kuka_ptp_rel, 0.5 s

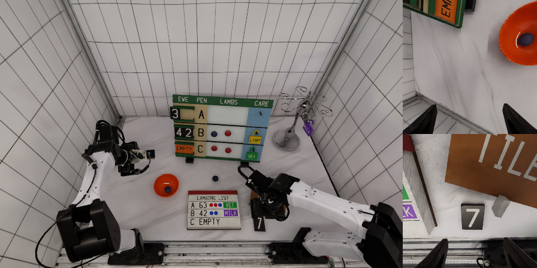R joints 45 69 43 -63 0 46, 120 -183 78, -2 0 -100, -2 -100 0, 69. L joints 13 78 64 -52 18 95, 317 327 176, 45 -21 -87, -89 -13 -43, 81. Camera -142 57 885, 65 0 -76, 0 -100 -1

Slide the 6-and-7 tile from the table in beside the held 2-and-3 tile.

R: PTP_REL {A1 0.92, A2 1.15, A3 -2.56, A4 3.73, A5 0.25, A6 0.29}
R: GRIP(70.4)
L: GRIP(82.0)
